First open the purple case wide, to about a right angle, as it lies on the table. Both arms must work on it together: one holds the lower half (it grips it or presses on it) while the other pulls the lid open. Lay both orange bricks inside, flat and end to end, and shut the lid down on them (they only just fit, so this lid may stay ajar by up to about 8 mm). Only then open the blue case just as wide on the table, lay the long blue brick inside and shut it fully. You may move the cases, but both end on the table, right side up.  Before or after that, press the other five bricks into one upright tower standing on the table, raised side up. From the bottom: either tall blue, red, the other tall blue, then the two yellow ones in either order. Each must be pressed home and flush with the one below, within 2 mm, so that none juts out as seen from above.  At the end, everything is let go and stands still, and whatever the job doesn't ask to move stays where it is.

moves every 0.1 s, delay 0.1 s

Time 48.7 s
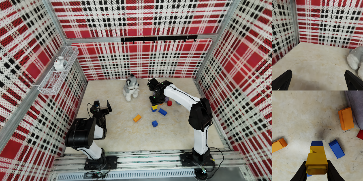C550 R533689373493598517595501532031 L429682373479504598597494521095

R532482513500507500490
R531482514501507500490
R535485517501508500490
R537487519501509500490
R536488519501508500490
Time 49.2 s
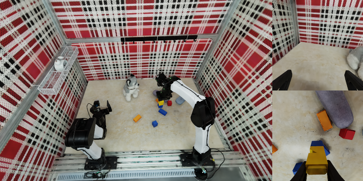C550 R545686380496598518598501520031 L429682373479504598597494521095

R535492518501508500490
R531498515500507500490
R527502513499506500490
R522502511499504500490
R515503510499503500490
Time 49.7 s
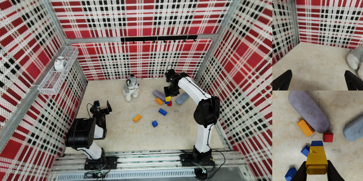C550 R559683387498598520600501507031 L429682373479504598597494521095

R511504508
R509506507499501500490
R508506506499501500490
R508506507
R507507507499501499490
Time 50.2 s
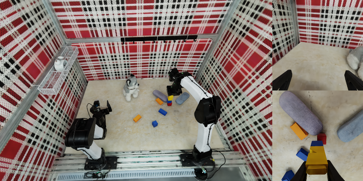C550 R564684389498598520600501503031 L429682373479504598597494521095

R507508507499501499490
R507508507499502500490
R506506507
R504504506
R501504504
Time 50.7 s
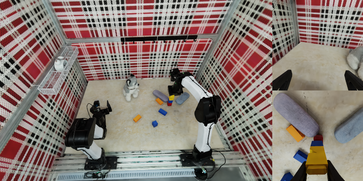C550 R567685391499598520600501501031 L429682373479504598597494521095

R499504503
R499504503
R499504503
R499503503
R500501503
R500498502
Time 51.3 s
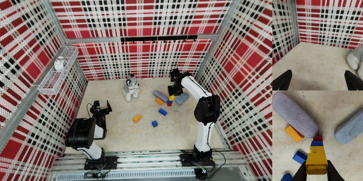C550 R567687391499598519600501501031 L429682373479504598597494521095

R500498501
hold
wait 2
R502501501501499500490
R504504501
R504505501
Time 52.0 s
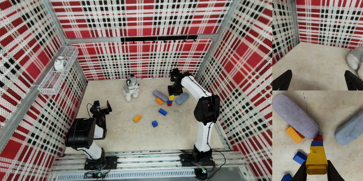C550 R567687392499598520600501501031 L429682373479504598597494521095

R503505498
R501505496
R501504495
R501504495
R501504495
